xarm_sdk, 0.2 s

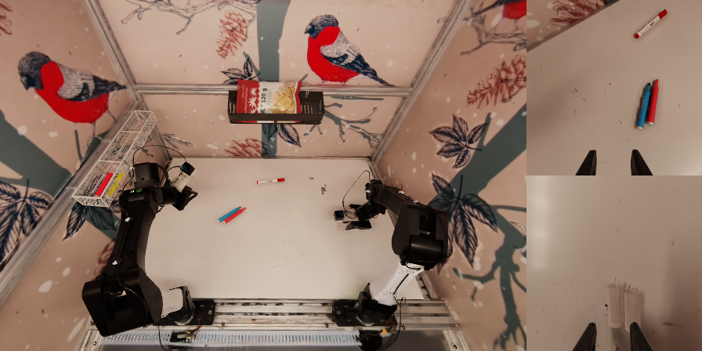R 317 -319 41, 1 32 -95, 99 10 5, 27. L 347 304 232, 60 -37 -71, -57 -82 -6, 26. Camera -100 46 874, 64 0 -77, 0 -100 1
right.set_servo_cartesian([316.9, -319.0, 41.3, 177.1, -18.6, 96.5])
right.set_gripper_position(247)
left.set_servo_cartesian([346.5, 303.9, 232.0, -175.4, -44.6, -38.4])
left.set_gripper_position(240)

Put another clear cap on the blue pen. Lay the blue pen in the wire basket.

right.set_gripper_position(249)
left.set_servo_cartesian([359.8, 282.3, 203.0, -174.8, -45.9, -42.7])
left.set_gripper_position(245)
